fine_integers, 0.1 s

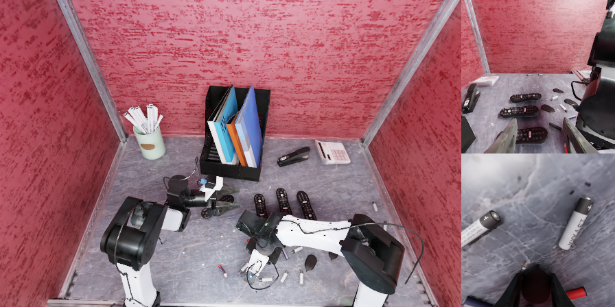R 189 -35 19, 4 5 -100, 49 87 6, 32. L 312 52 188, 0 -100 1, -100 0 -1, 53. Camera -111 81 910, 65 -1 -76, -1 -100 1
18895,-3519,1876,7863,30108,876,3215,31156,5247,18835,11955,-12096,12204,5297

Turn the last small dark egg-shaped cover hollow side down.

17993,-5139,1124,8064,30348,-71,2812,31155,5247,18843,11955,-12096,12204,5398
